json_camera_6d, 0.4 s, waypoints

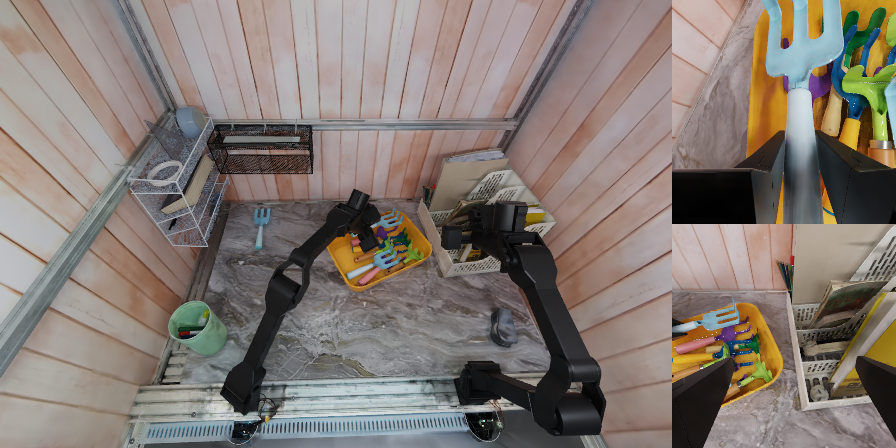R 361 17 761, -3 -22 98, 100 -3 2, 86. L 113 14 1005, 44 11 89, 41 86 -31, 17. Camera 892, 0 -63 -77
{"right": {"position": [0.361, 0.017, 0.761], "rotation": [-0.022, -0.975, -0.221, 0.999, -0.028, 0.025], "gripper": 0.086}, "left": {"position": [0.113, 0.014, 1.005], "rotation": [0.802, -0.500, -0.327, 0.410, 0.858, -0.308], "gripper": 0.017}}

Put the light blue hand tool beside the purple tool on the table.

{"right": {"position": [0.361, 0.017, 0.760], "rotation": [-0.022, -0.975, -0.221, 0.999, -0.028, 0.025], "gripper": 0.086}, "left": {"position": [0.113, 0.010, 1.002], "rotation": [0.798, -0.499, -0.339, 0.413, 0.861, -0.296], "gripper": 0.000}}
